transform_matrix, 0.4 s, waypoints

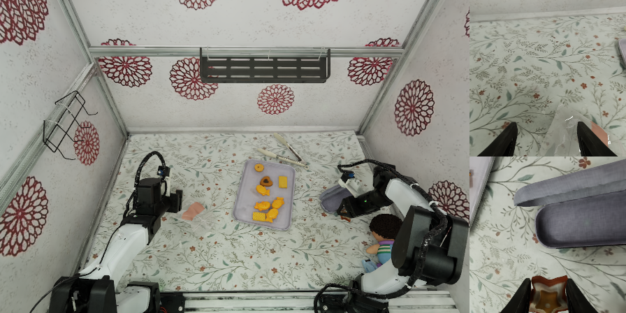R 287 -340 73, 20 32 -93, 30 -92 -25, 37. L 337 271 126, 80 -11 -59, -14 -99 1, 62. Camera -139 59 877, 65 -1 -76, -1 -100 0
right matrix: 0.933 0.299 0.200 0.287 0.228 -0.921 0.315 -0.340 0.279 -0.249 -0.928 0.073; gripper: 0.037
left matrix: 0.586 -0.137 0.799 0.337 -0.076 -0.991 -0.115 0.271 0.807 0.007 -0.590 0.126; gripper: 0.062

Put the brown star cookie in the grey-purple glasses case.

right matrix: 0.906 0.327 0.269 0.298 0.236 -0.917 0.320 -0.340 0.352 -0.227 -0.908 0.085; gripper: 0.032
left matrix: 0.586 -0.135 0.799 0.338 -0.074 -0.991 -0.114 0.271 0.807 0.008 -0.591 0.127; gripper: 0.061
